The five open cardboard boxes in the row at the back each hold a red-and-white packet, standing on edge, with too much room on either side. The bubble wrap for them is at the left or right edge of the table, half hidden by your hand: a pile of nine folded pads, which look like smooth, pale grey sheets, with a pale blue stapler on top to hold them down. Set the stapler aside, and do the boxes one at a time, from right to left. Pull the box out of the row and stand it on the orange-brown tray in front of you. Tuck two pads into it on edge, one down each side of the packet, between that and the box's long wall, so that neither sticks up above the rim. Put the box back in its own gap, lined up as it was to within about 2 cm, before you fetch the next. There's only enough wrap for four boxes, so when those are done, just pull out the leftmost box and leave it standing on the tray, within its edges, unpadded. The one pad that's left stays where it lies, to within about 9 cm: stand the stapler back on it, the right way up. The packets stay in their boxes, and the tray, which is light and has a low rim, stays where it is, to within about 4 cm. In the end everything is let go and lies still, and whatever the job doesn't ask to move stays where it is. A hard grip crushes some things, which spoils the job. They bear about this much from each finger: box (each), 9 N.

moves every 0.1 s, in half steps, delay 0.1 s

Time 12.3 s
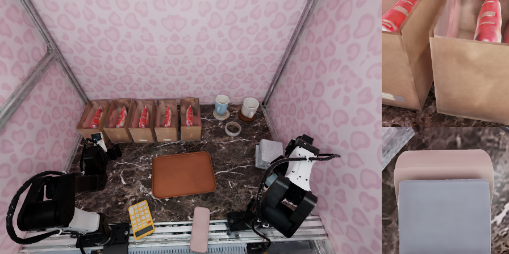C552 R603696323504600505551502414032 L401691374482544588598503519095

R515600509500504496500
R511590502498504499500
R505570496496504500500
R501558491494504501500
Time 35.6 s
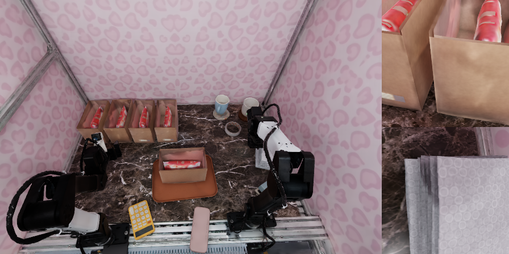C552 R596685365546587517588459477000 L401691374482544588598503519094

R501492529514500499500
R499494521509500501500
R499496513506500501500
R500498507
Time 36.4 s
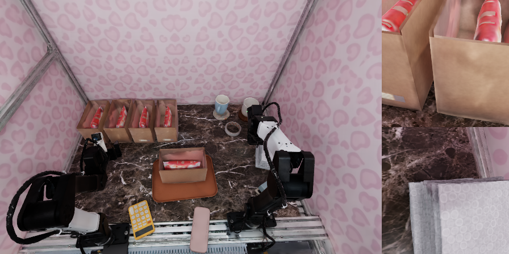C552 R596684369546586522588460474000 L401691374482544588598503519094

R507504497501496503500
R512504496501494506500
R538506484502490508500
R563510466503490511500
R595508446504494512500
R609504441508494514500
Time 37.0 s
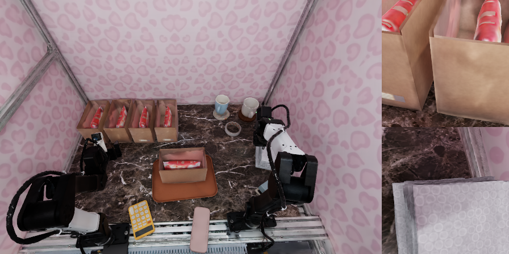C552 R607685365542588522589465472000 L401691374482544588598503519094

R610508443508498510500
R603516448510498506500
R560534467505496503500
R530546481504496500500
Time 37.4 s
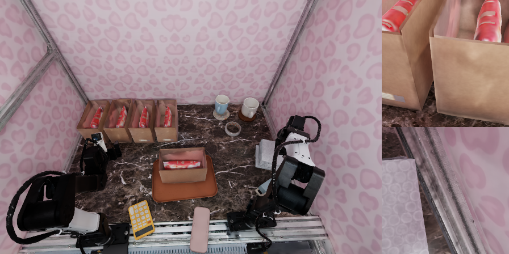C552 R627688353540589521588470462000 L401691374482544588598503519094

R501546491502494501500
R489546491498494503500
R490532494498494503500
R492520498498494503500
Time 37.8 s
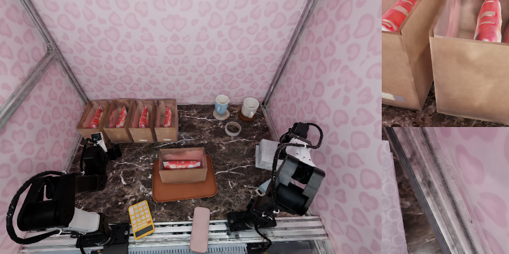C552 R627693352539589522588470463000 L401691374482544588598503519094

R492514498498494503500
R493514496
R493512496
R493512496
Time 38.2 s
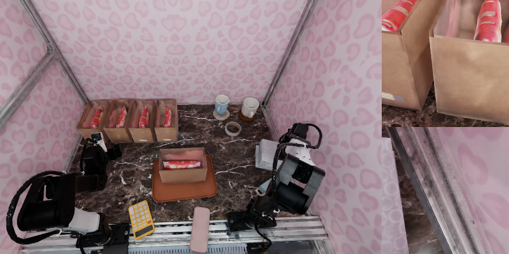C552 R627694352539589522589470464000 L401691374482544588598503519094

R494512494
R496510495
R499504497
hold
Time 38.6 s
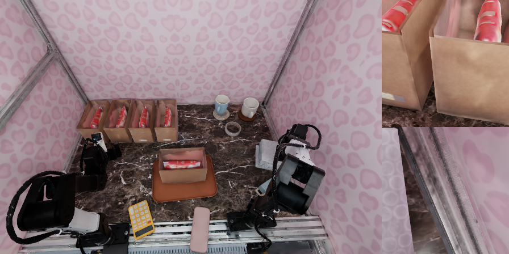C552 R626695352538590522589471466000 L401691374482544588598503519094

hold
R492498509501498498500
R485496521504494498500
R472494534505488496500
R461492544507482497500
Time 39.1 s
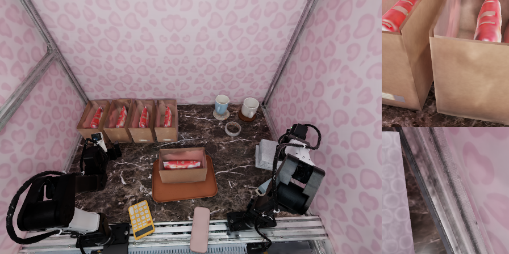C552 R626695353538590523590470467000 L401691374482544588598503519094

R457494544507482497500
R459494540507482497500
R461496530503486499500
R463498522500486500500
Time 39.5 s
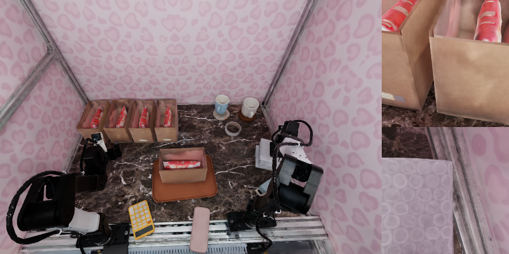C552 R620694360536589529592470476000 L401691374482544588598503519094

R475486503496496500500
R487476487493502500500
R478452482490514494500
R468426487491522488500
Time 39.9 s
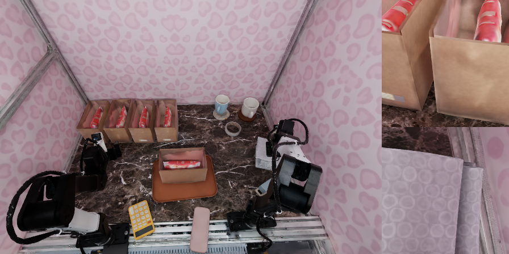C552 R616695360534590527593470480000 L401691374482544588598503519094

R431424509495522481500
R409438519498522477500
R413462519498514485500
R436478517499508490500
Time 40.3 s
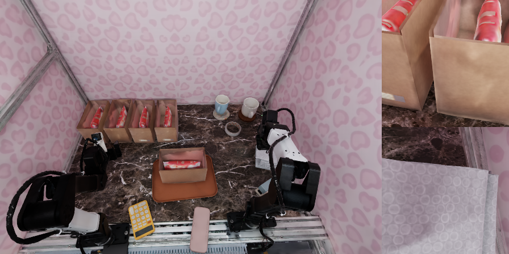C552 R599685366542587525591463480000 L401691374482544588598503519094

R475486506499510494500
R497484498500510496500
R504482498501508494500
R503482499501506494500
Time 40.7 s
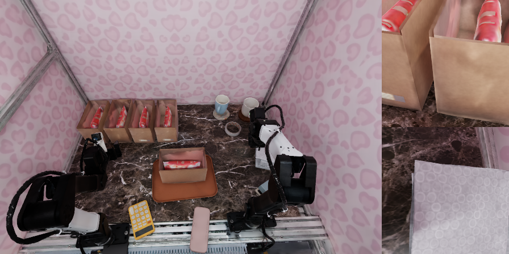C552 R596685367542587523590462478000 L401691374482544588598503519094

R503484499501504494500
R502484501502504497500
R502486501
R502490501
